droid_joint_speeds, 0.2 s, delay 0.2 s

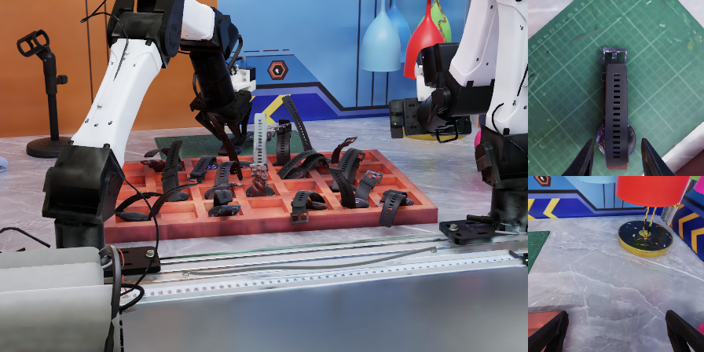R joints 4 89 19 46 11 3, 374 -317 82, 91 -15 -40, -14 -99 4, 96. L joints -29 143 123 -44 7 12, 509 13 43, 34 -29 -89, -67 -74 -1, 47. Camera -1071 299 471, 93 -21 -30, -22 -98 0

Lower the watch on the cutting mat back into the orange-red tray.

[0.00, 0.00, 0.00, 0.00, 0.00, 0.00, 0.00, 0.00, 0.00, -0.01, 0.00, 0.00, 0.00, 0.52]
